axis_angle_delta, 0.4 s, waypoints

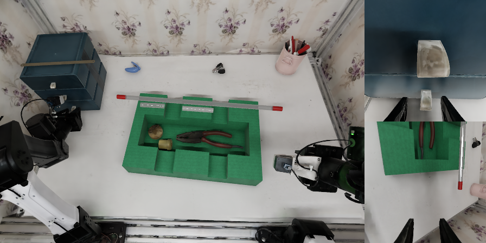R 183 -277 204, 51 20 -84, 86 -12 49, 32. L 430 466 37, 92 6 -38, 7 -100 1, 40. Camera 5 -5 748, 47 5 -88, 2 -100 -4

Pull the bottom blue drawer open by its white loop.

right position: 0.0 0.0 0.0; rotation: 0.07 0.98 -0.18 0.2; gripper: 3.2
left position: -0.1 -0.2 -0.1; rotation: 0.12 0.98 -0.17 0.5; gripper: 2.9
